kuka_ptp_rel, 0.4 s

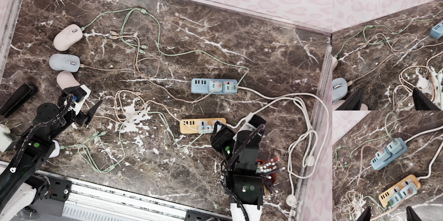R joints 8 75 62 -43 -8 36, 334 -232 186, 53 23 -82, -29 -86 -42, 51. L joints -12 70 28 10 14 10, 341 191 131, 75 -40 -52, -48 -88 -2, 73. Camera 305 -52 1169, 4 0 -100, 24 -97 1

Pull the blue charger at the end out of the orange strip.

R: PTP_REL {A1 -4.64, A2 8.14, A3 9.34, A4 -9.24, A5 -4.94, A6 3.45}
R: GRIP(49.9)
L: PTP_REL {A1 -7.23, A2 -0.23, A3 1.22, A4 -2.42, A5 1.60, A6 1.09}
L: GRIP(71.8)
